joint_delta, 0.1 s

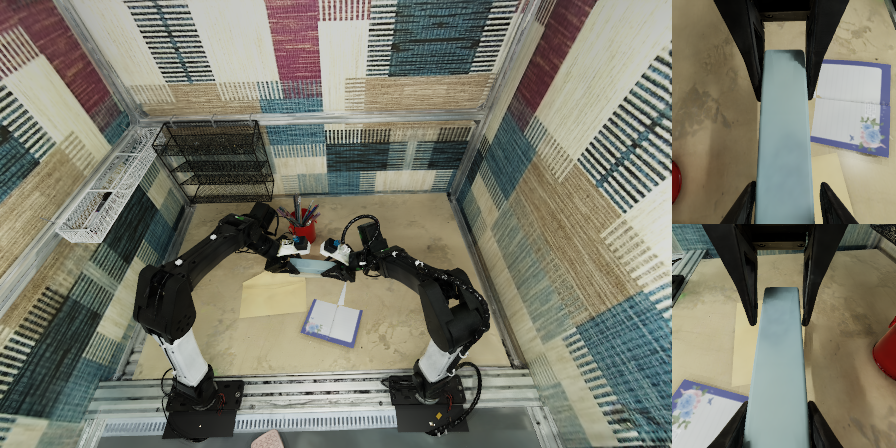R joints 23 96 57 -10 -51 -41, 315 -33 136, 8 88 -46, 99 -10 -3, 38. L joints -23 105 87 -58 37 68, 322 56 148, -6 -63 -77, -100 10 0, 45. Camera -132 -74 906, 63 1 -78, -2 -100 -2

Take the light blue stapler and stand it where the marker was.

R482498496508502500482 L516492503472502521523
